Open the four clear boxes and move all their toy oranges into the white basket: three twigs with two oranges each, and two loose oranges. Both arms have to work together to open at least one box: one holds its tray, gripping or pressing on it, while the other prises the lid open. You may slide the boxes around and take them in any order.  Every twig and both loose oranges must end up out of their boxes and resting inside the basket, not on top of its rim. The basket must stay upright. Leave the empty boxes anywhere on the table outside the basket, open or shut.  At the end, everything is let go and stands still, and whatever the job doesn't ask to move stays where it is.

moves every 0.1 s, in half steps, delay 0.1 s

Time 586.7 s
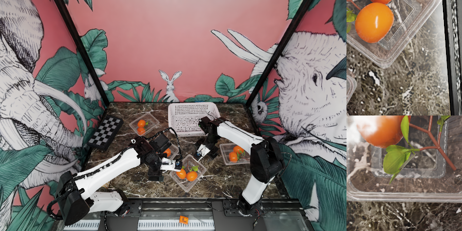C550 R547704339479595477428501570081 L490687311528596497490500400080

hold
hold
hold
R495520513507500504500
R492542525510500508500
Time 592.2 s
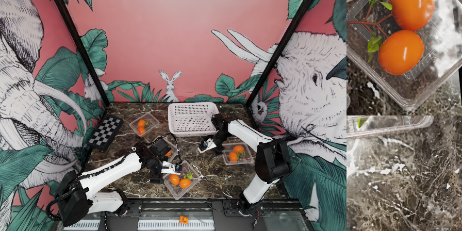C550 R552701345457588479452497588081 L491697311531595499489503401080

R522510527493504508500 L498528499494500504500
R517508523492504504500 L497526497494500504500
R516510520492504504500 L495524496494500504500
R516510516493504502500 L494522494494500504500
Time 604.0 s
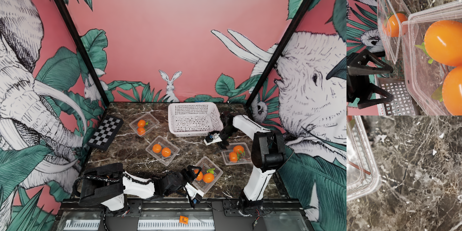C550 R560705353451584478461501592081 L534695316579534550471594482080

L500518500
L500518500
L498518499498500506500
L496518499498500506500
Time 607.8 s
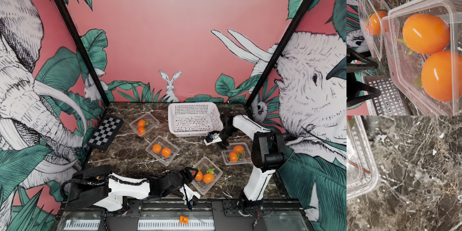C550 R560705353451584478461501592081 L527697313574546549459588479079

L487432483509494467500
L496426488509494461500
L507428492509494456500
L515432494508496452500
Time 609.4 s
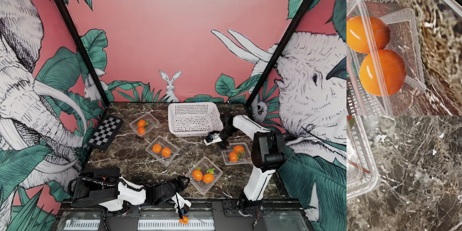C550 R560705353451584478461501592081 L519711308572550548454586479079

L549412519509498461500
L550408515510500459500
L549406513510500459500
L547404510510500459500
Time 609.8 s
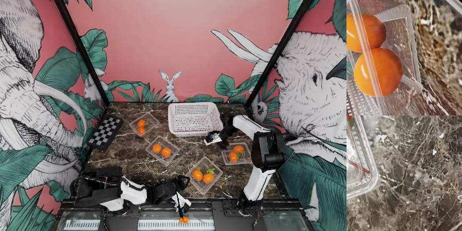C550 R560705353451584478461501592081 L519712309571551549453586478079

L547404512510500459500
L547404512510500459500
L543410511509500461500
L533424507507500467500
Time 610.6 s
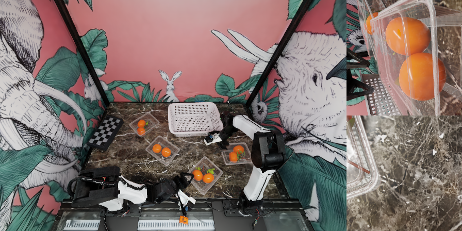C550 R560705353451584478461501592081 L524702310577539550466592481079

L504492501
L502498501
hold
L498504499
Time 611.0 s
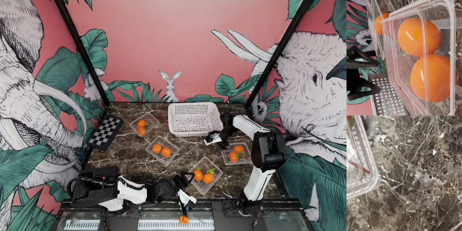C550 R560705353451584478461501592081 L525700310579535550470594482079

L498504499
L498506499
L498506499
L498504499
L498504499
L498504499
L498504499
R495522509506500500500 L498504499
R488544515510500501500 L498504499
R487564508508500501500
R489574501502500501500 L500504500
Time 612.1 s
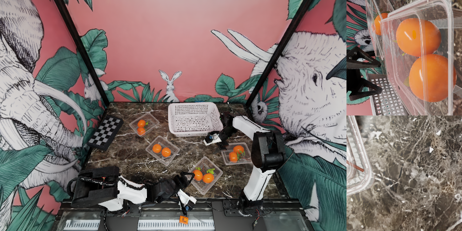C550 R560708354451585481461498592081 L525701310579536550469593482079

R482558490498500499500
R479540482496500499500
R478520478
R480510478
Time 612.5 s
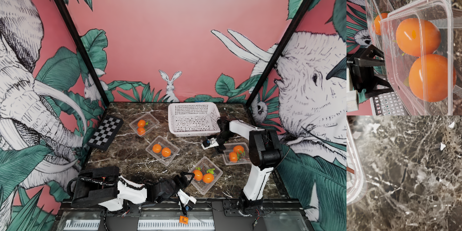C550 R558716352451585479460500592081 L525701310579536550469593482079

R482504479
R481496483
R480492485
R479488487
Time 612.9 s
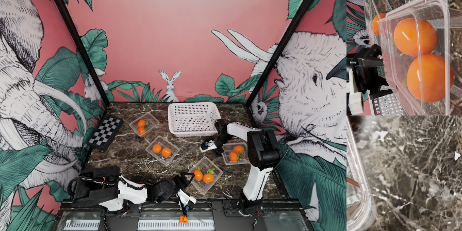C550 R556719349452585477460502592081 L525701310578537550468593481079

R480486485 L500496500
R479488482 L501496498
R484488486 L504498501
R489488490501500503500 L509500505
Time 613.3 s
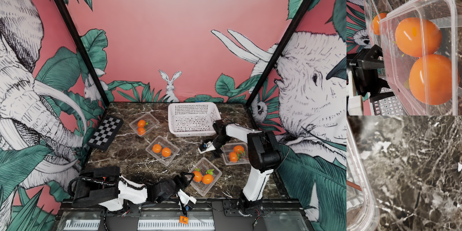C550 R554719347452585478460502592081 L525701310578536550469593481079

R494490494 L512500508
R494490494 L513500511
R494488494 L513500511
R493488489 L513500513
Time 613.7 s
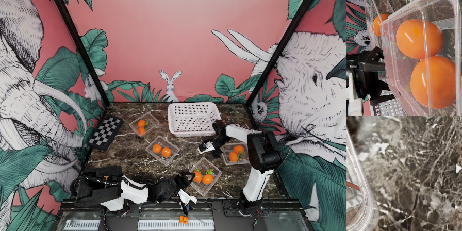C550 R554719348452585479461500592081 L526701311579536550470593481079

R494490485 L511500517
R493492483 L510502520
R494496481495500502500 L507504517
R498498493 L504506506
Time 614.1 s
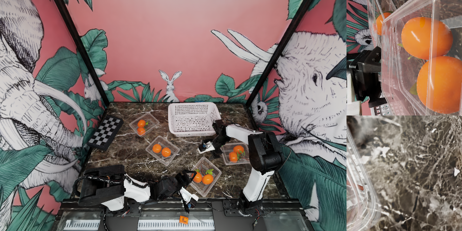C550 R553717346451585479460500592081 L528701313579535550471594480079

R502498505 L504502499
R503500510
R503500510
R503500510
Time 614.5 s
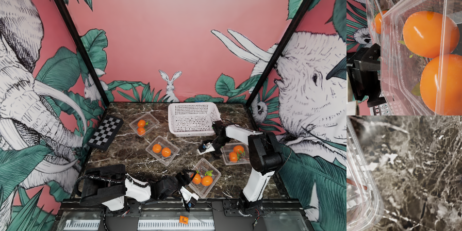C550 R552717345451584477460502592081 L528701314579536551471593480079

R503500510
R501502509
R502502507
R502502507 L498504499
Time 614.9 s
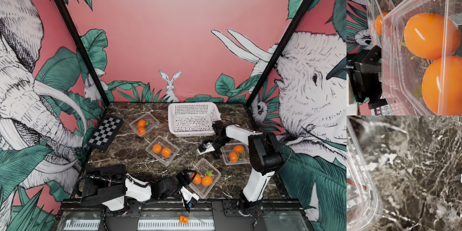C550 R552717345451584478460501592081 L528701314579535550470593481079

R501502504
hold
hold
hold
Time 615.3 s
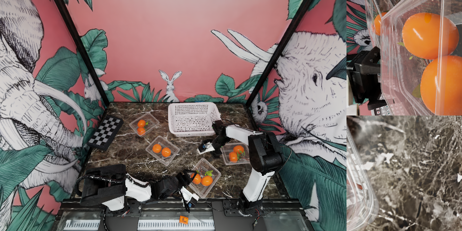C550 R552717346451584479460500592081 L528701313579536550469593482079

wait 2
L490504499500498506500
L482506496498498512500
R501500498 L480494495497498514500
L482482496498496512500
R499500497 L494462494499494508500
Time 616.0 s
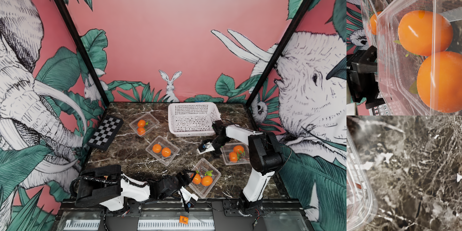C550 R552717346451584479460500592081 L527701313577539550465592481079

L503446492500492506500
L514434484499492502500
R499500497 L517430481500490500500
L524434472501490498500
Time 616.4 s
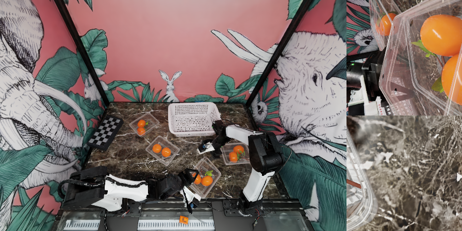C550 R552717346451585479460500592081 L530692311576540550464592481079

R497500497 L530438468501490496500
R497502497 L518456479499490496500
R499502491496498499500 L523462476499490496500
R500500487 L531468471499490496500
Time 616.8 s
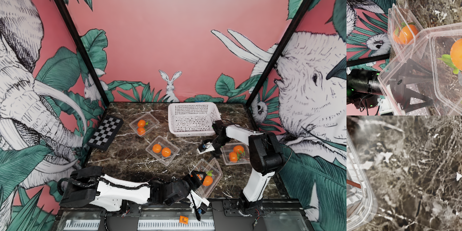C550 R552717346451585479461500592081 L535682305577538551466592482079

R498500487 L531474472499492496500
R508486484490496499500 L534474467498494493500
R515470480486494497500 L537478466498492493500
R523444493488496498500 L542484459498494493500
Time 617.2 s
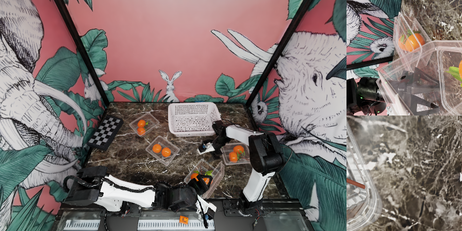C550 R553716345452585478461502592081 L541679300577537551467593483079

R528424510492498497500 L539488461498496493500
R529426514 L526492475498494495500
R523430506499508496500 L522494478498494495500
R518436498504516495500 L525494477498496495500
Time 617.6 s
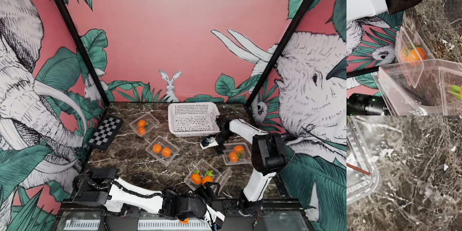C550 R556707349452585478462502592081 L548678293578537550467593483079

R512442483505524491500 L517498482499494496500
R508448477508532490500 L507498492499492496500
R501468460502536488500 L481496489499490496500
R494482456501538485500 L460492480499488496500
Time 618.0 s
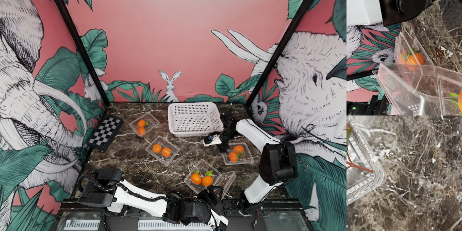C550 R558697346453587489472497596081 L550679290578538550466593483079

R483494456501540485500 L445490462499492496500
R480500461501542485500 L435490454498494495500
R475508462499546485500 L453488471498496493500
R473512463499550485500 L474490489498496495500
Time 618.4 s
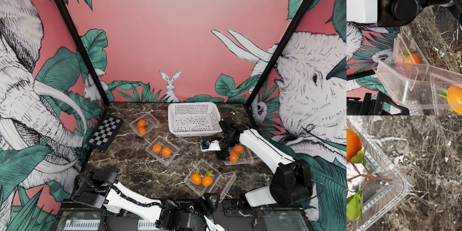C550 R555694336458591497488498599081 L545679282579537549466593484079

R467518461499552485500 L485496506499494496500
R465520460499552485500 L487498506499494496500
R462524464499552485500 L487496508499494496500
R460526467498550487500 L489496509499494496500
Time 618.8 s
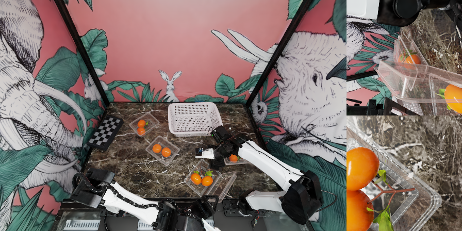C550 R550696327465594502504499600081 L544678281579537549467593484079

R473520486501540492500 L489494507499494496500
R476516490502536494500 L489494507499494496500
R475514492504530495500 L490492505499494496500
R471514486504524495500 L492492504498496495500
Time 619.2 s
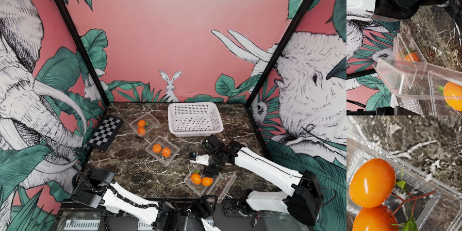C550 R545700319473596505523501597081 L543679282578537550467593484079

R479510495503518497500 L497494501
R484510499503514499500
R484510497503508499500
R484512492503502499500
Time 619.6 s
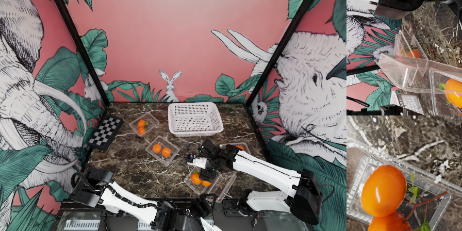C550 R543701315476597507530500595081 L542678282578536551469593482079

R483510494503500499500
R482510496503498499500
R482510496
R483512494501498498500
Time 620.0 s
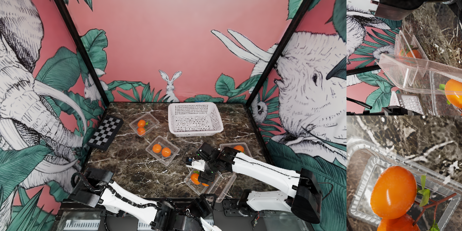C550 R542702313477597507529500596081 L542678282578536551469593482079

R485512499
R489510502
R490510505
R489508507
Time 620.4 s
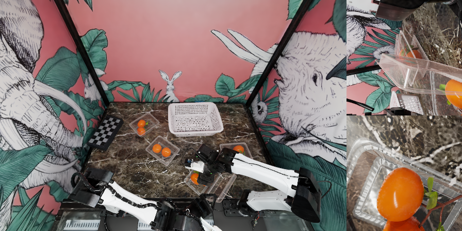C550 R541702311478597506529500596081 L542678282578535551469593482079

R491508507
R491508507
R492506506
R494504504
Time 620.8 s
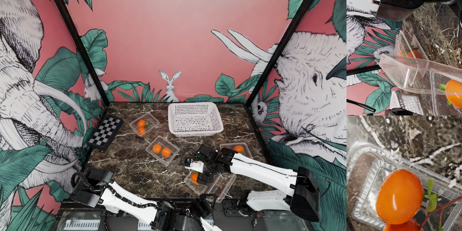C550 R540703312478597507529500596081 L542678282578535551469593482079

R497500503
hold
hold
hold
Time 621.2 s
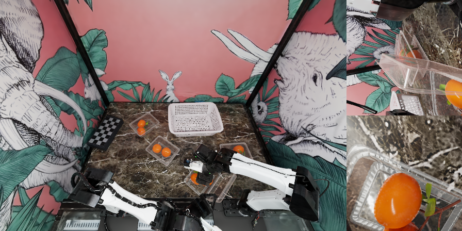C550 R540703312478597507529499596081 L542678282578535551469593482079

R495504502500514500500
R489508507501528503500
R485512506501532503500
R485514506501530504500
R485520507502518505500
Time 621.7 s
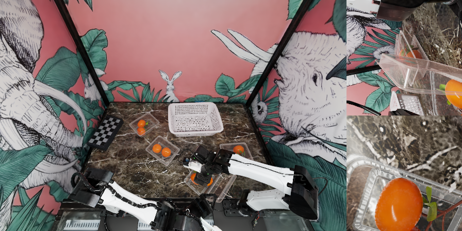C550 R538705312478597509538500593081 L542678282578535551469593482079

R485524507504508506500
R487538508504502506500
R487544508504500506500
R487534508504500506500
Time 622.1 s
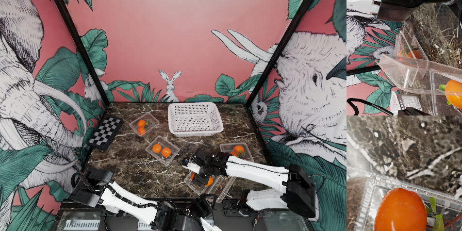C550 R537710312478597511542500591081 L542678282578536551469593482079

R489528507502500505500
R489520507502500505500
R494524504
R497522503
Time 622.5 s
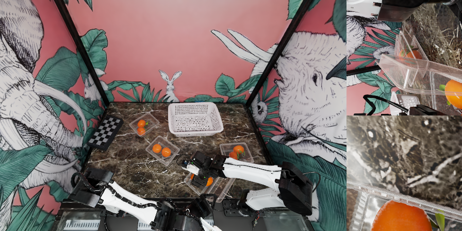C550 R537715312477597511542499591081 L542678282578536551469593482079

R499518502502500501500
R502514501500500500500
R504512499
R508514496499500497500
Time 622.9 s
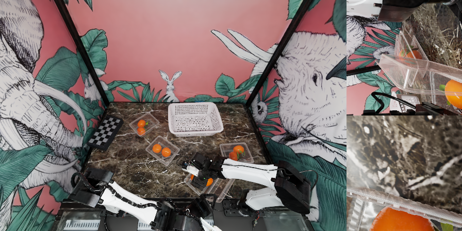C550 R537719312477597511542500591081 L542678282578536551469593482079

R508512496
R503508499
hold
hold
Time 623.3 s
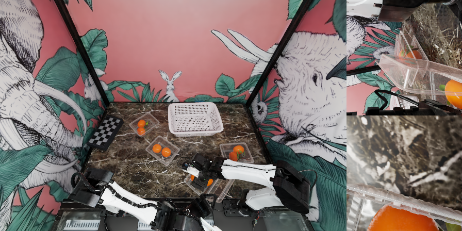C550 R538720312479597510542500591081 L542678282578536551469593482079

hold
R500500500498500499495
R502500501498500499495
R502500501498500499493
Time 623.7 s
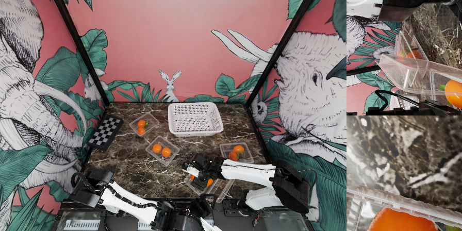C550 R538720312479597510542500591078 L542678282578536551469593482079

R502498501500500500493
R500498500500500500493
R500498500500500500493
R500498500500500500493
